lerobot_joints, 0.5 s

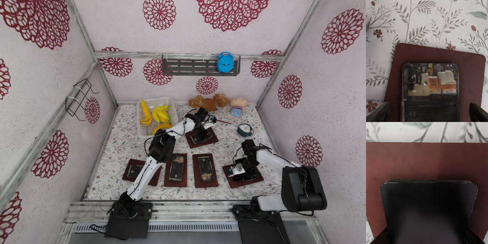R joints 4 82 39 -50 -2 -100, 197 -284 20, -2 2 -100, 97 26 -1, 73. L joints -37 148 130 -45 13 23, 460 -89 37, 22 -45 -86, -90 -44 0, 92. Camera -135 67 876, 64 -1 -77, 1 -100 2
{"right_j1.pos": 4.1, "right_j2.pos": 82.3, "right_j3.pos": 39.3, "right_j4.pos": -49.6, "right_j5.pos": -2.4, "right_j6.pos": -100.0, "right_grip.pos": 80, "left_j1.pos": -36.6, "left_j2.pos": 148.1, "left_j3.pos": 130.0, "left_j4.pos": -44.7, "left_j5.pos": 12.9, "left_j6.pos": 22.9, "left_grip.pos": 100}

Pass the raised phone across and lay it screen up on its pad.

{"right_j1.pos": 4.7, "right_j2.pos": 83.6, "right_j3.pos": 39.2, "right_j4.pos": -48.8, "right_j5.pos": -2.3, "right_j6.pos": -99.3, "right_grip.pos": 100, "left_j1.pos": -36.6, "left_j2.pos": 149.7, "left_j3.pos": 130.4, "left_j4.pos": -45.7, "left_j5.pos": 13.0, "left_j6.pos": 23.0, "left_grip.pos": 100}
